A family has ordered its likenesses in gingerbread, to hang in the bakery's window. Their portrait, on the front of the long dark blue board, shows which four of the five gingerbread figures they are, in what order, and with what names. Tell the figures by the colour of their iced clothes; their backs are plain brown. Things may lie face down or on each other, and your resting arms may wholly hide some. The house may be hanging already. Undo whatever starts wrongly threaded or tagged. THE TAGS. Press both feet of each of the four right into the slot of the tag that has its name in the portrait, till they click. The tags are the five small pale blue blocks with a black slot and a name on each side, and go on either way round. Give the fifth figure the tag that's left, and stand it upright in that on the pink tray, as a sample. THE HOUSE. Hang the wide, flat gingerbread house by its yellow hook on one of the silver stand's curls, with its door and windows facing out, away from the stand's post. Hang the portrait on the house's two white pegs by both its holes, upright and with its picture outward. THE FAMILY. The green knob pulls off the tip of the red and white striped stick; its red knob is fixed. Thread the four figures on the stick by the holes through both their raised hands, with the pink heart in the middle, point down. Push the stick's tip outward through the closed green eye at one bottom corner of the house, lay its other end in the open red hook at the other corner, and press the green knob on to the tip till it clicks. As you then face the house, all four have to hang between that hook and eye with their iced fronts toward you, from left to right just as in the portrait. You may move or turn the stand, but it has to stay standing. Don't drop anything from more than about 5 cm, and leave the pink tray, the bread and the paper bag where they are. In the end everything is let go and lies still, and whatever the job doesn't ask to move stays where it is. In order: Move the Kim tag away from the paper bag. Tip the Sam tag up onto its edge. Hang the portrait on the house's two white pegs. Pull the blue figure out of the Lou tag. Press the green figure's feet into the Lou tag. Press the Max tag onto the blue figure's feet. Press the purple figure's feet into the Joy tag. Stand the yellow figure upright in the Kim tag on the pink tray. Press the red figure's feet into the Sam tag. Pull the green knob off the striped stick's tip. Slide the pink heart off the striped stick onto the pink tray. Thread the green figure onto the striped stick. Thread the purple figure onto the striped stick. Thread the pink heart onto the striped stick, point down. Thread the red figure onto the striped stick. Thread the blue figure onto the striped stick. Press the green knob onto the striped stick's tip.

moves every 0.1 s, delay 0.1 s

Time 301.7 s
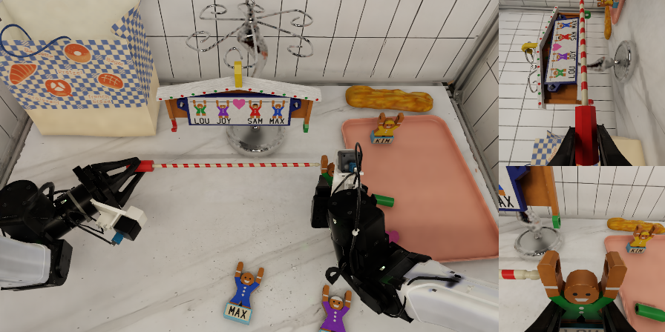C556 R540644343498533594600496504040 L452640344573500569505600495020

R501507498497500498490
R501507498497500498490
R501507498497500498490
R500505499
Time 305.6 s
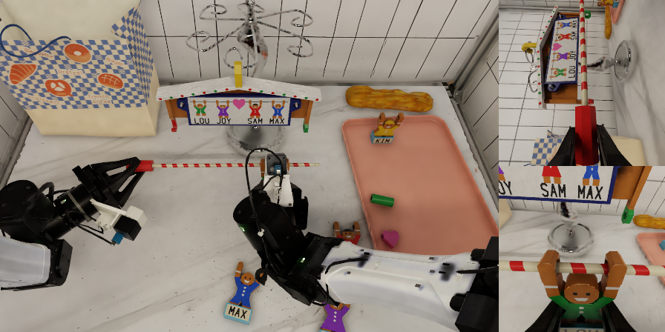C556 R513647342499535594600494504039 L452639344572500569505600495020

hold
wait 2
R500500500499500500514
R500500500499500500514
R500500500500500500513
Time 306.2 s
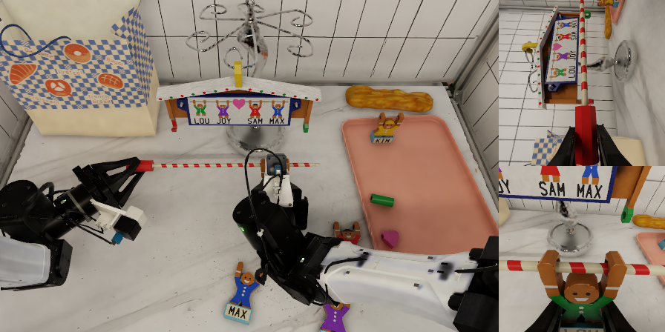C556 R513647342499535594600493503051 L452640344572500569505600495020

hold
hold
hold
R501498495
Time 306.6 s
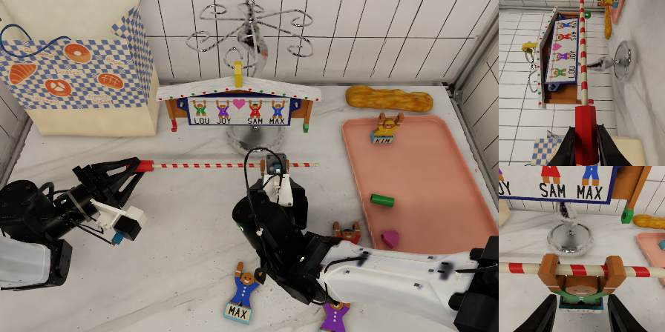C556 R513646342499535594600493503052 L452640344572500569505600495020

R501494491
R501487482
R503480476
R508481472495502502500
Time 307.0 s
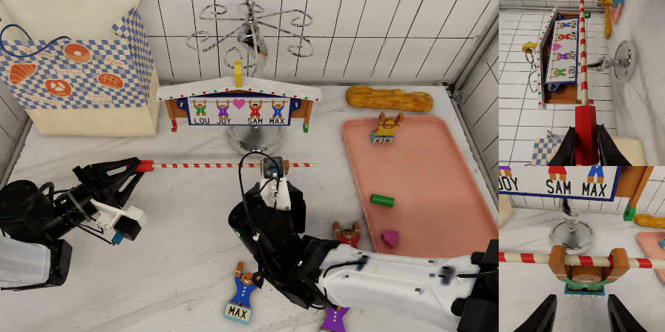C556 R512646339499536593600492504052 L452640344572500569505600495020

R514489471490504502500
R520503471483505502500
R522511470478505502500
R524517468474505503500
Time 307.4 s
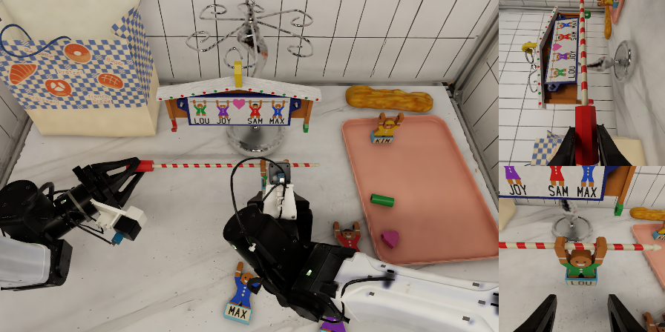C556 R514642331500543590600496502052 L452640344572500569505600495020

R523519465472504503500
R523521463471504504500
R523521462470504504500
R523520462469504504500
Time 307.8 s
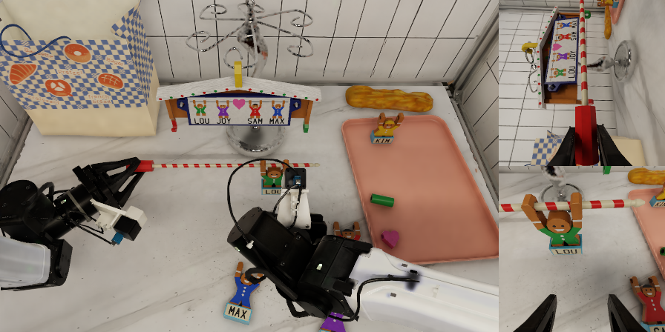C556 R519647323502563578600498499052 L452640344572500569505600495020

R523519462469505505500
R523517462470505505500
R523517460470505505500
R522516460470505505500
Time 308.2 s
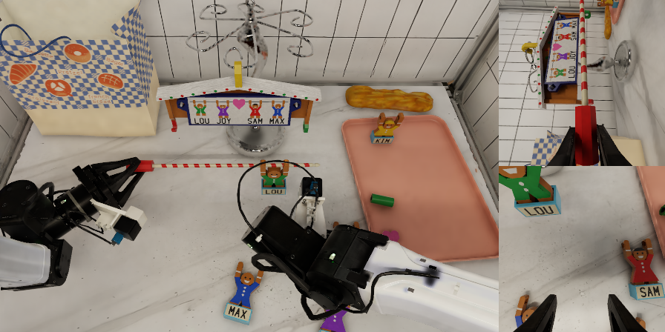C556 R526653313503583555600501493052 L452640344572500569505600495020

R521515460470505506500
R520514459469504506505
R520514458469504506505
R521515456469503505500
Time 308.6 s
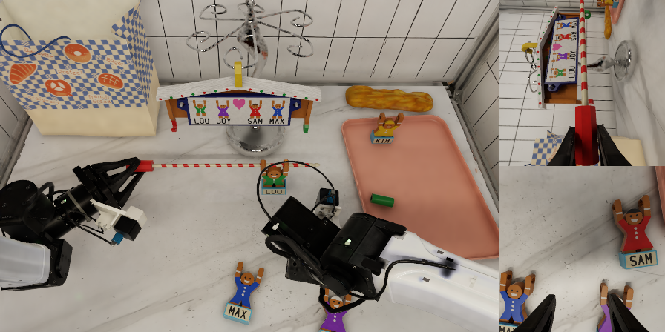C556 R531657306502594535599503487055 L452640344572500569505600495020

R520515456470503505500
R516512462476501504500
R514509465479500503500
R512507469481500503500
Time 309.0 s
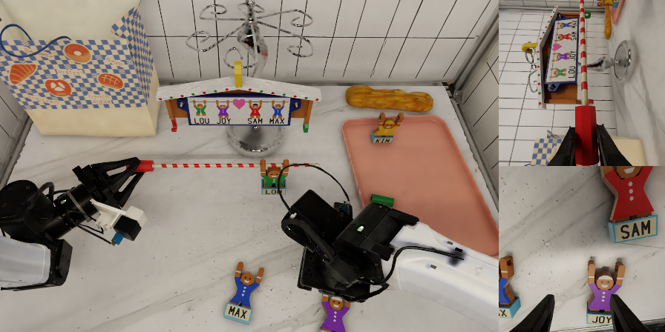C556 R536662297499599511598503481056 L452640344572500569505600495020

R513506472482500503500
R513506473484500502500
R511505475485500502500
R510504476486499501500
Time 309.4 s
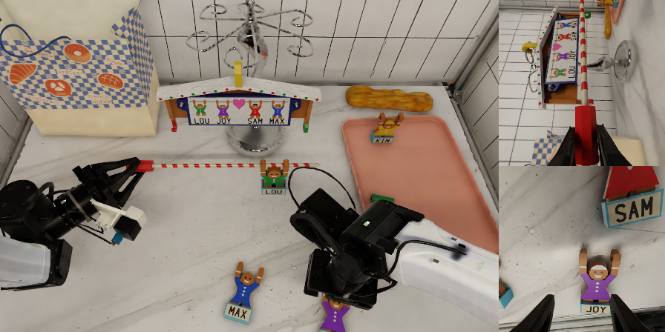C556 R538663294496600501598504479056 L452640344572500569505600495020

R510504477487500501500
R511505477487500501500
R511505477487500500500
R510503480489499500500
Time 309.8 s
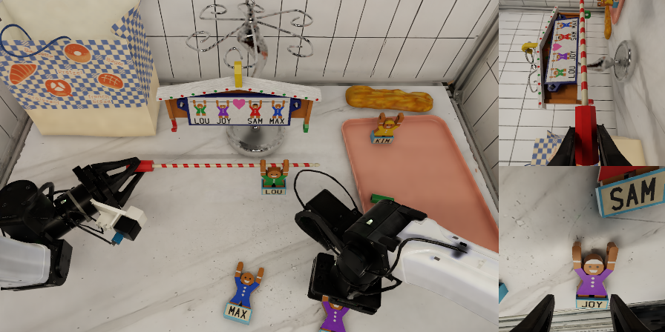C556 R539664291495600495597504478056 L452640344572500569505600495020

R508502483491499500500
R507502484492499500500
R507502485492499499500
R507502485492499499500
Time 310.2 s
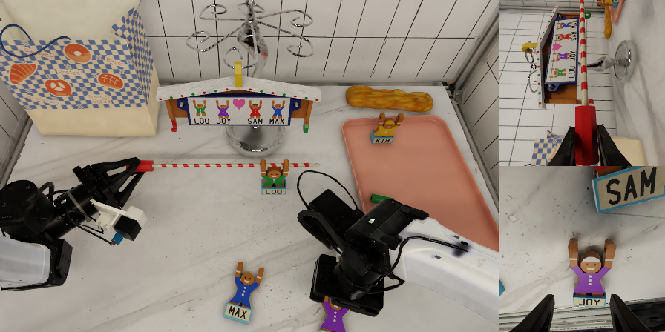C556 R539665290494600492597504478056 L452640344572500569505600495020

R507502485493499499500
R506502487494499499500
R505501491496500499500
R502499496
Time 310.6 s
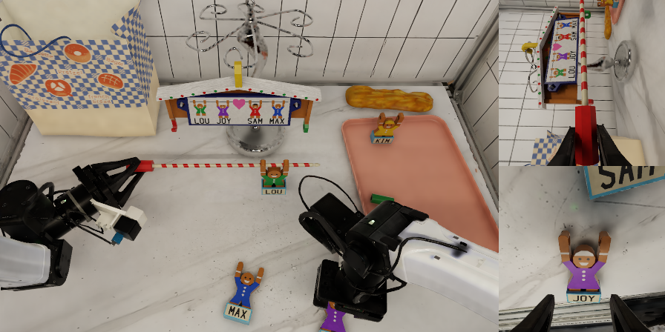C556 R541665287495599487598502479056 L452640344572500569505600495020

hold
hold
hold
hold
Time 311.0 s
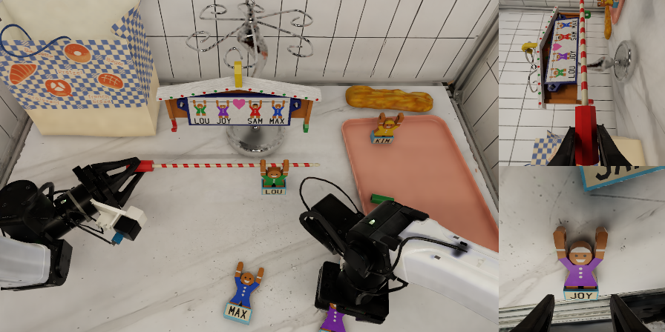C556 R541665286495599485598501478056 L452640344572500569505600495020

R499508500
R499515499
R498520499
R495515503
R493513505
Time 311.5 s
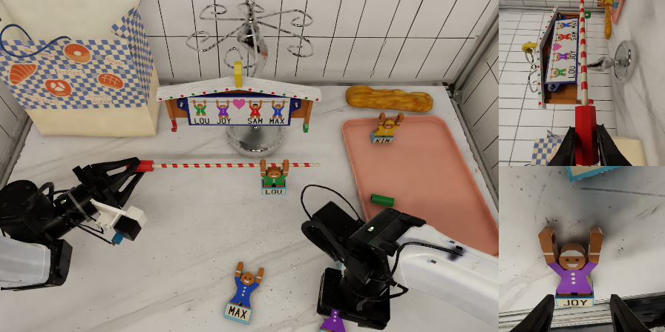C556 R543669284497599484598500478056 L452640344572500569505600495020

R493512506
R495513504
R495513503
R495512503
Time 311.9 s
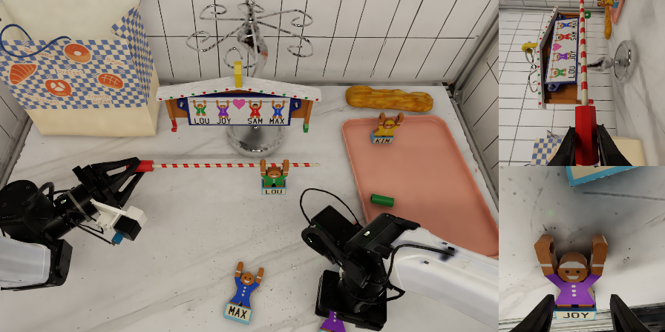C556 R543673285496599485598500478056 L452640344572500569505600495020

R494512503
R494511503
R494508503
R494505503
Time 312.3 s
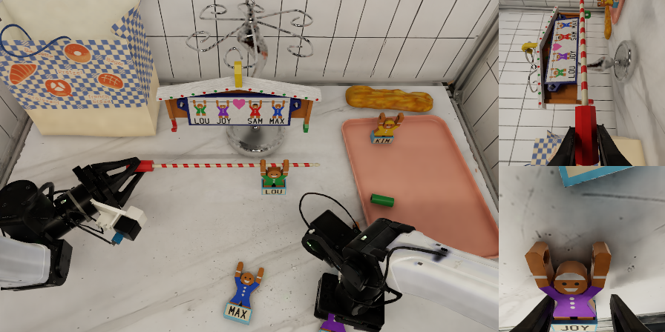C556 R543675285496599485598501478056 L452640344572500569505600495020

R495504503
R495503502
R497503502
R498502501
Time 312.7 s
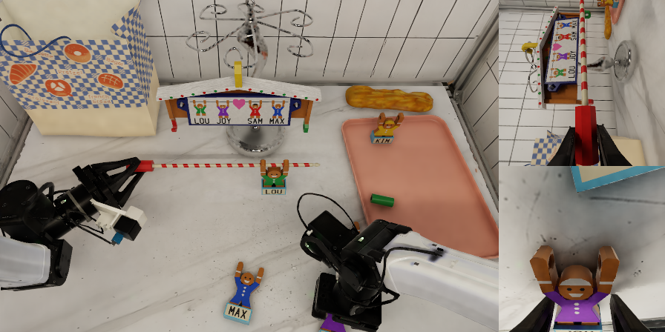C556 R541676285495599486598502478056 L452640344572500569505600495020

hold
hold
hold
hold
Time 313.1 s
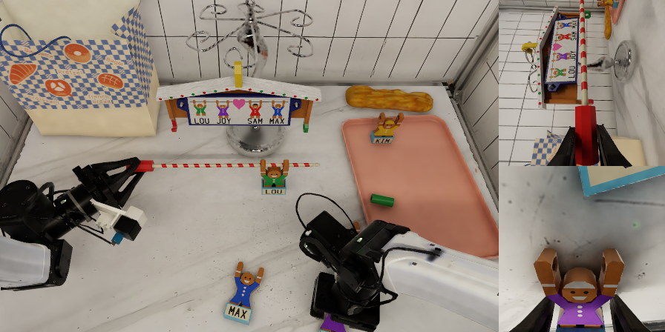C556 R541676285495599486597502478056 L452640344572500569505600495020

R501500500499500500460
R501500500499500500460
R501499500499500500461
R500499499499500500464
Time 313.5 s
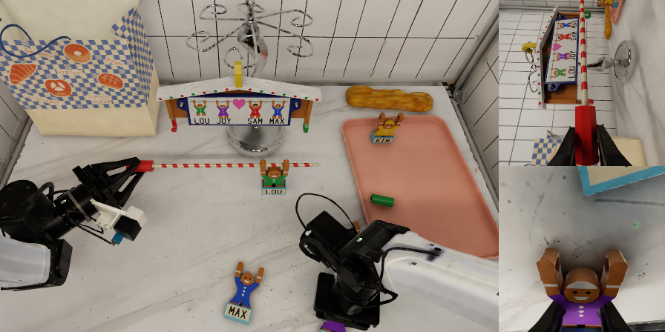C556 R541676285495599486597502478036 L452640344572500569505600495020

R500499499499500500464
R500499499499500500464
R500495499
R500490499
R501481502502499500490
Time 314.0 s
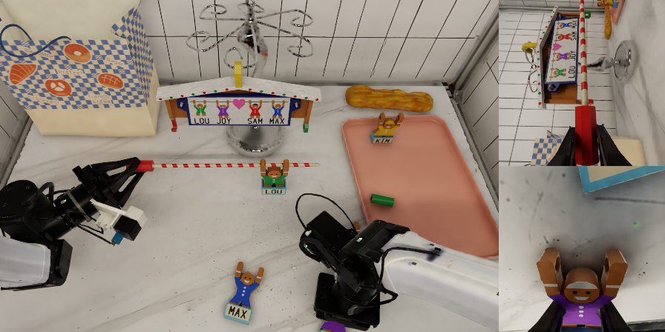C556 R541676285495599485597501478036 L452640344572500569505600495020

R500472507504499500490
R502470518512498499490
R505472527519497498490
R509477534524496496490
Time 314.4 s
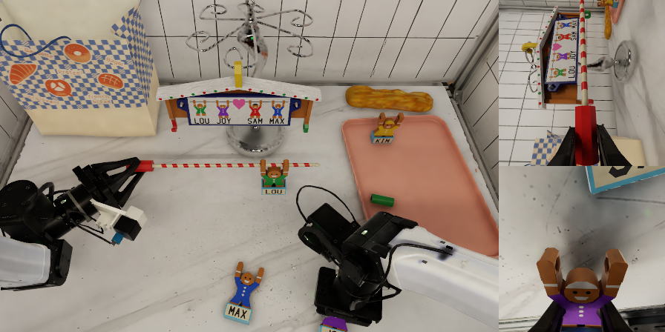C556 R540669288494599491598504478036 L452640344572500569505600495020

R512480539528495494490
R511480545531495494490
R509479550534495495490
R508479551535495495490
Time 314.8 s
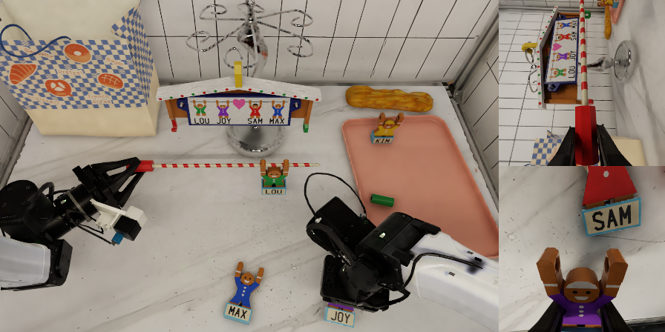C556 R543665295498600510598503482036 L452640344572500569505600495020

R509479551535495494490
R509478552535495494490
R508475554536495494490
R508473554537495495490
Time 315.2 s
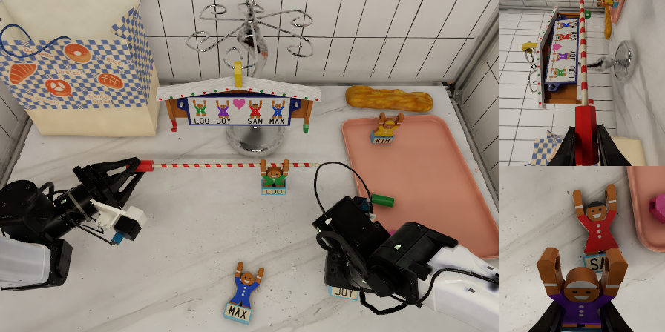C556 R546662306501593536599502490036 L452640344572500569505600495020

R508471555537496496490
R508468556538497496490
R506465557539497496490
R505462557540497497490
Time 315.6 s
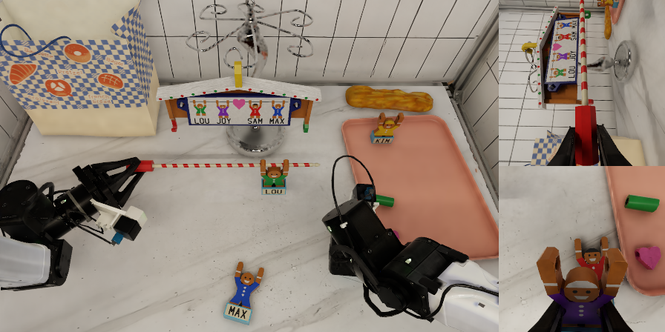C556 R548660319502579561600499498036 L452640344572500569505600495020

R505459557540497498490
R504456555540497498490
R502454551538498499490
R501457543533498500490
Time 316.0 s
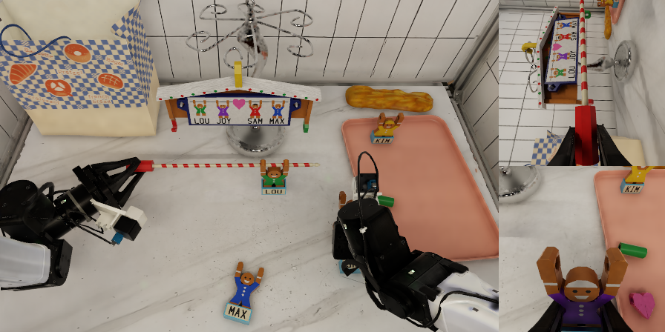C556 R550657329501562578600496502036 L452640344572500569505600495020

R495460535528500501490
R491463528524500502490
R489467522521501502490
R491470517518502502490
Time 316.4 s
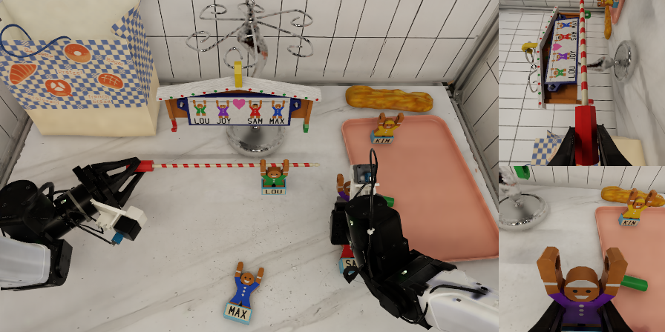C556 R549653338499547588600493505036 L452640344572500569505600495020

R492473513515502503490
R493476510512503503490
R493477508510503503490
R491478508510503503490
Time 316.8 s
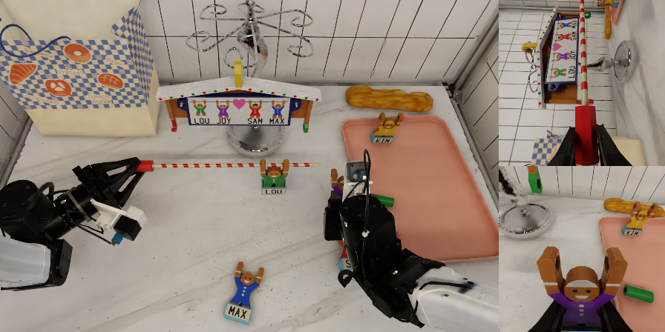C556 R546652339499543590599491506036 L452640344572500569505600495020

R493476509510504504490
R495476510510504505490
R497473511510504505490
R498474510510504506490
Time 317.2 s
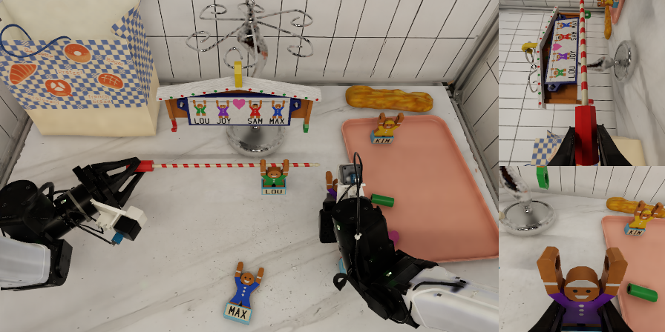C556 R545653339499543590599490506036 L452640344572500569505600495020

R498474510510504506490
R498476509510504505490
R498477508509503505490
R499482506507502504490
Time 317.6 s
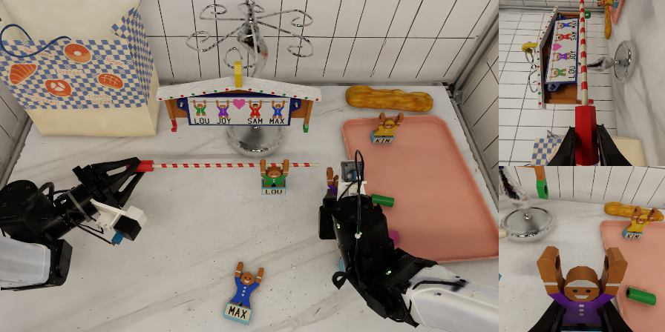C556 R544649340500539592600492504036 L452640344572500569505600495020

R500489504504501503490
R500494502502501502490
R500496501
R500497500
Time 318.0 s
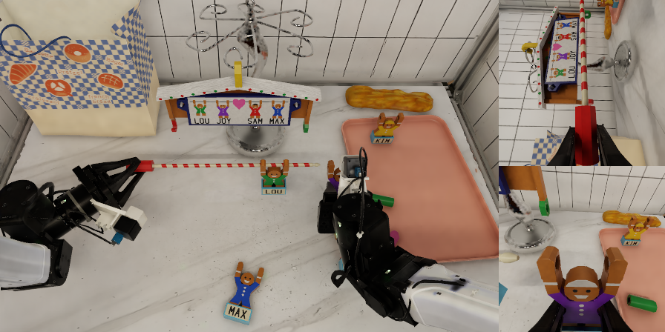C556 R544647341500536593600494502036 L452640344572500569505600495020

hold
hold
hold
R500502499
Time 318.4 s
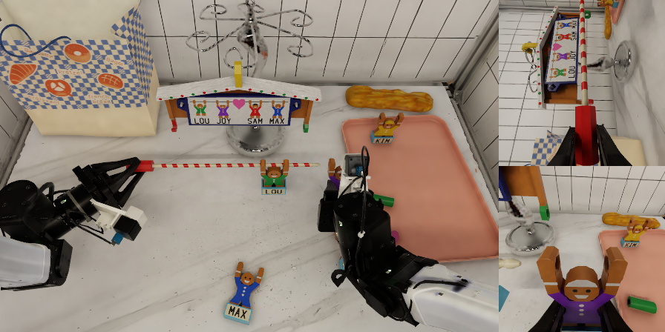C556 R544646341500535594600495502036 L452640344572500569505600495020

R500503499
R500502499
R500502499
R500502499
R500502499
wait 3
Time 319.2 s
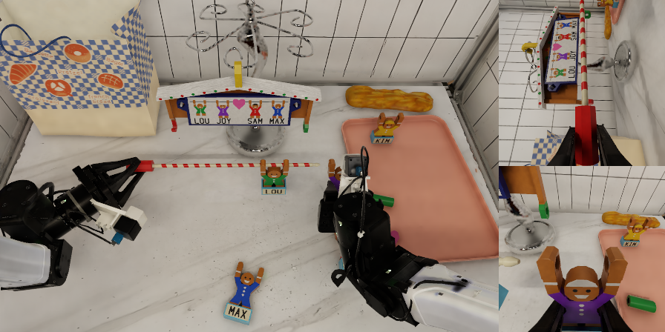C556 R544646341500536593600495502036 L452640344572500569505600495020

R497501500
R494500501
R494500501
R494501502
R494504501
R494507501
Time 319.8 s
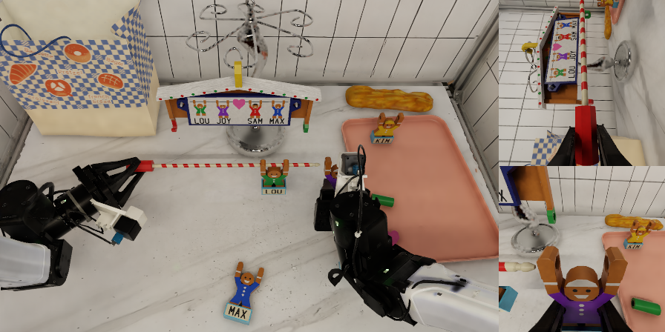C556 R542644341499534594600496503036 L452640344572500569505600495020

R497507501
R500508501499501498490
R502507501
R502507500
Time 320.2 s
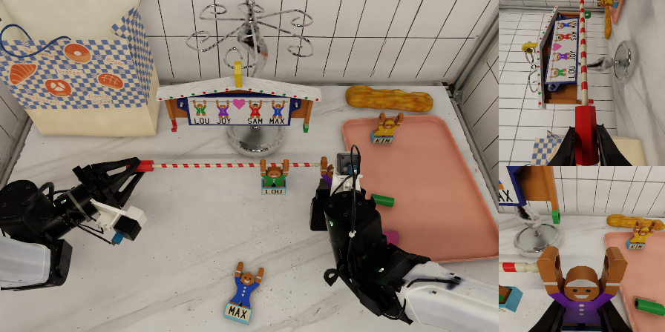C556 R540645341499534594600496503035 L452640344572500569505600495020

R501506500
R501506500
R501505500
R501503500
hold
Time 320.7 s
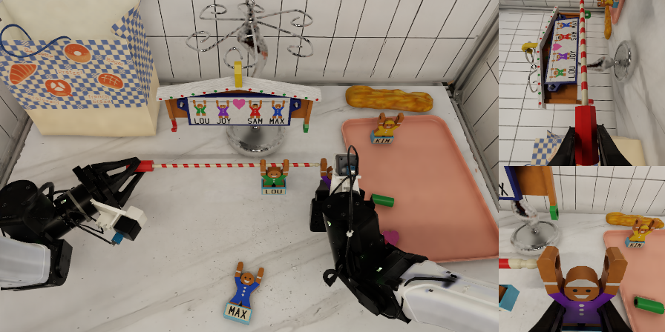C556 R540646342500535594600495502035 L452640344572500569505600495020

hold
R501502500
R501503499
R501503499
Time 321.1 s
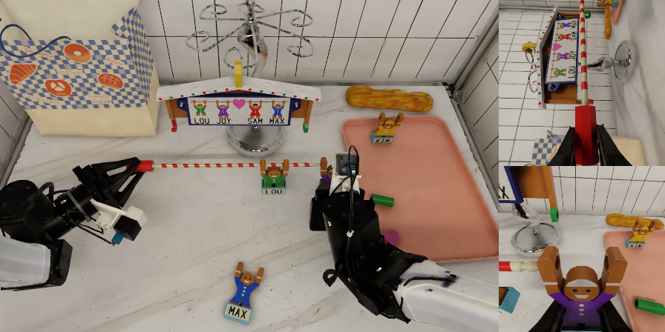C556 R540646342500535594600495502035 L452640344572500569505600495020

R501502499
hold
hold
R500501500
R500502500
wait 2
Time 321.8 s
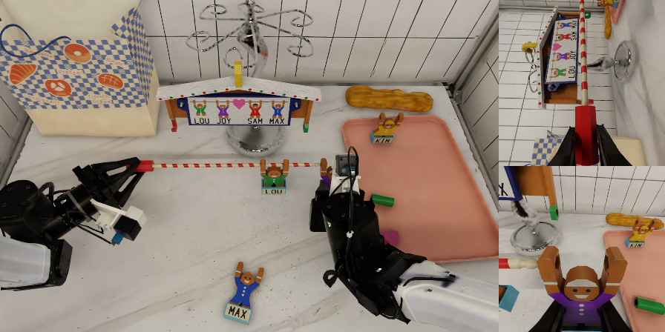C556 R540646342500535594600494502035 L452640344572500569505600495020

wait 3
R499500500
R498499500
R494499500
R491499500
R486499500
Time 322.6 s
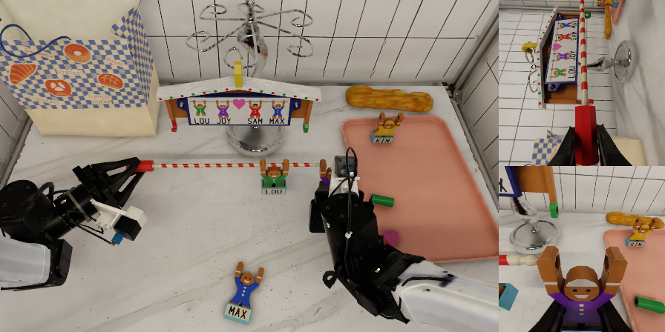C556 R540647341500535594600494502035 L452640344572500569505600495020

R481497501
R475497502
R470497501499497502490
R470499500498497501490
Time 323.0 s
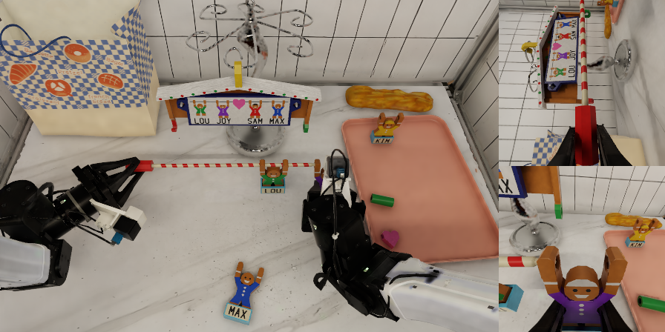C556 R534647342501534594600493502035 L452640344572500569505600495020

R476500501
R476500501
R473500501
R480500500
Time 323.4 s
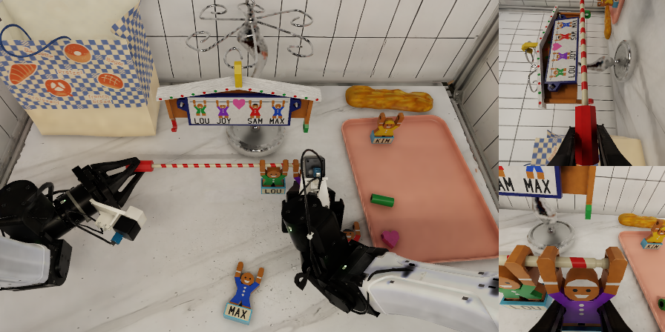C556 R527647342499535594600493503035 L452640344572500569505600495020

R483500500
R486500500499503501490
R483500500
R484500500
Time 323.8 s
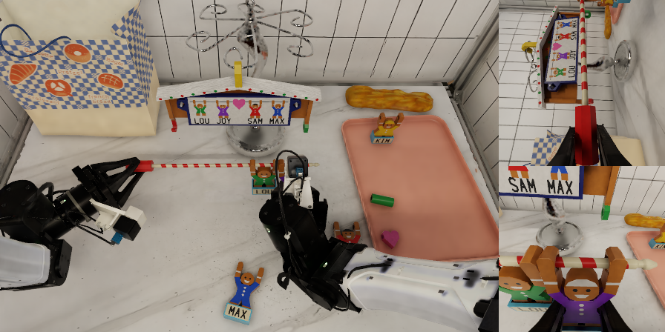C556 R521647342499535594600494503035 L452640344572500569505600495020

R488500500
R493500500
R493500500
R492500500
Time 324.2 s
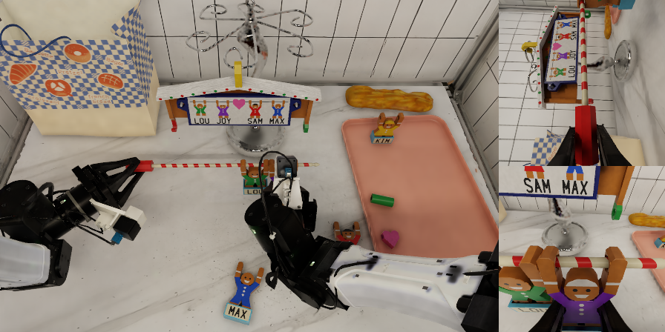C556 R517648342500534594600494502035 L452640344572500569505600495020

R490500500
R489500499
R492500499
R495500500
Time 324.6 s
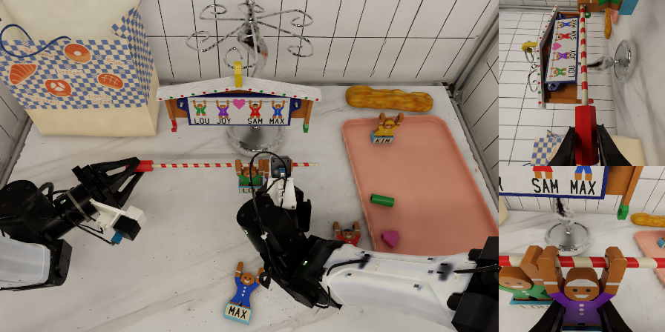C556 R514648342500534594600494502035 L452640344572500569505600495020

R498500500
hold
hold
hold
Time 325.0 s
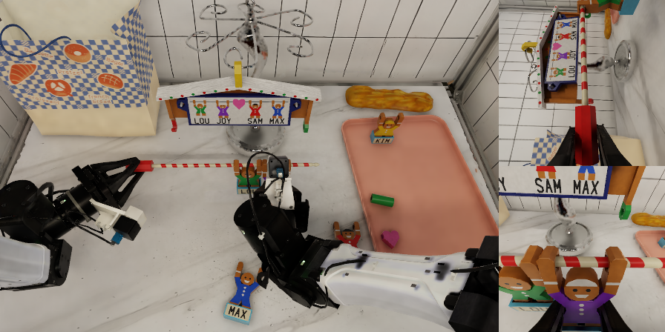C556 R514648342500535594600494502035 L452640344572500569505600495020

hold
hold
hold
hold
